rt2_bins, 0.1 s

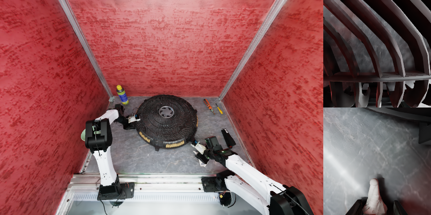R 176 -228 15, 28 27 -92, 69 -72 0, 34. L 428 251 16, 8 -48 -87, -98 -20 3, 39. Camera -25 52 797, 63 -4 -77, -6 -100 1

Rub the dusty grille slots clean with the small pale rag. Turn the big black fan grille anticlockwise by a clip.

0 128 128 128 128 128 128 158 128 128 128 128 128 128 149
